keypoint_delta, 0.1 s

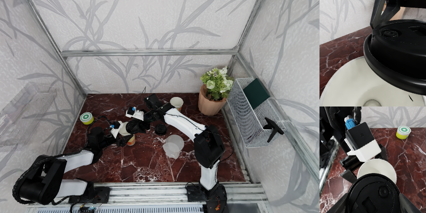R -148 678 425, -81 58 -4, -4 3 100, 74. L -199 755 430, 73 28 62, 65 -1 -76, 79. Camera 894, -1 77 63, 100 1 0

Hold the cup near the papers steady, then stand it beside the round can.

R473500500496503515502498506 L500500500497500504502500497
